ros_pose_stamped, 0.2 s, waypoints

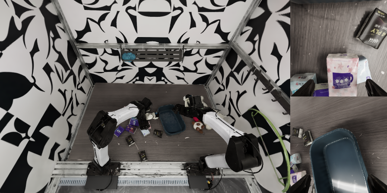R 348 -193 142, 52 34 -78, -2 -91 -41, 87. L 283 52 74, 5 -23 -97, -97 -23 1, 76. Camera -124 64 897, 62 -1 -78, 0 -100 1
right_pose: {position: {x: 0.3478, y: -0.1926, z: 0.1418}, orientation: {x: -0.942, y: 0.066, z: -0.261, w: 0.201}}
right_gripper: {position: 0.0872}
left_pose: {position: {x: 0.2826, y: 0.0517, z: 0.0737}, orientation: {x: 0.778, y: -0.616, z: 0.092, w: 0.077}}
left_gripper: {position: 0.0764}

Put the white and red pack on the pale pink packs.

left_pose: {position: {x: 0.2827, y: 0.0495, z: 0.0532}, orientation: {x: 0.780, y: -0.613, z: 0.095, w: 0.080}}
left_gripper: {position: 0.0758}
